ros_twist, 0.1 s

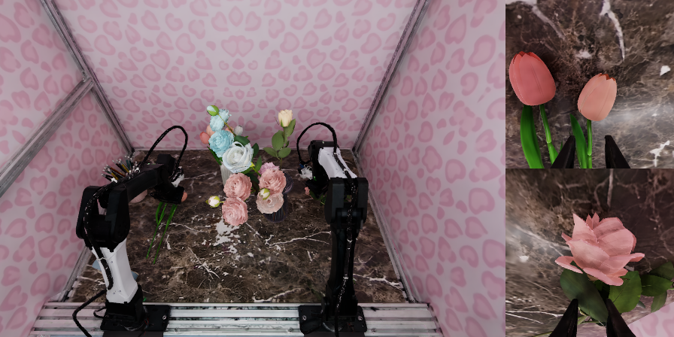R 433 -335 59, -9 -19 -98, 59 -80 10, 27. L 412 262 40, 18 -2 -98, -20 -98 -1, 28. Camera -125 -67 885, 65 1 -76, 0 -100 -1

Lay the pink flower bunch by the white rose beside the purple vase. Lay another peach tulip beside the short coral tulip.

right_twist: {linear: {x: 0.018, y: 0.134, z: 0.173}, angular: {x: 0.98, y: -1.06, z: 0.40}}
right_gripper: {position: 0.028}
left_twist: {linear: {x: 0.066, y: -0.103, z: 0.151}, angular: {x: -0.23, y: -0.78, z: -0.11}}
left_gripper: {position: 0.028}
